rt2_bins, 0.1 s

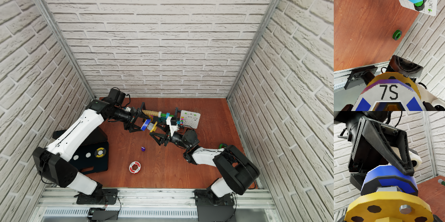R 265 5 268, 34 92 20, 92 -28 -28, 76. L 287 58 284, 4 -79 -61, 51 -51 69, 66. Camera -112 -58 881, 63 0 -78, 1 -100 0

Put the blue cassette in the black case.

0 128 128 128 128 128 128 66 128 128 128 128 128 128 93
